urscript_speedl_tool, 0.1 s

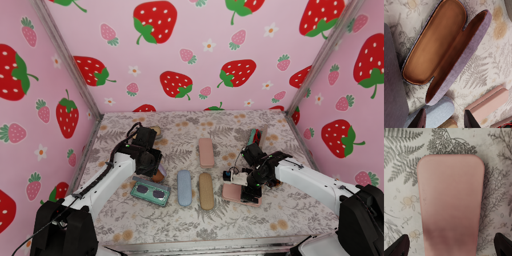R 229 743 301, -17 99 3, 22 1 98, 88. L -139 682 382, 13 92 38, 28 -40 87, 40. Camera 805, 1 76 65, 100 -2 0

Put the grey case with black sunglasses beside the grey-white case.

speedl(in_tool([-0.005, 0.000, 0.043, 0.00, 0.00, 0.00]), a=5) # right
rq_move(22) # right
speedl(in_tool([0.000, -0.013, 0.007, -0.02, -0.01, -0.04]), a=5) # left
rq_move(150) # left
